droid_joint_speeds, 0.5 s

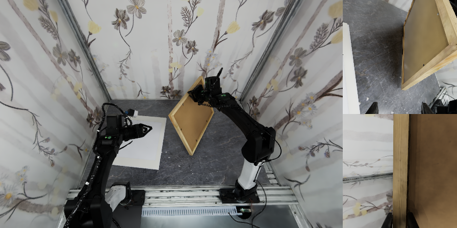R joints 21 108 104 -26 -15 73, 500 -58 306, 68 55 -48, -29 -41 -87, 13. L joints 3 60 50 -31 50 -19, 281 187 253, 50 -74 -44, -32 -63 71, 45. Camera -137 74 880, 64 -2 -77, -2 -100 1

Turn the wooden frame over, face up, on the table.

[-0.06, -0.22, -0.65, 0.93, -0.02, 0.31, 1.00, -0.20, 0.75, 0.24, 1.43, 0.40, -1.65, 0.52]
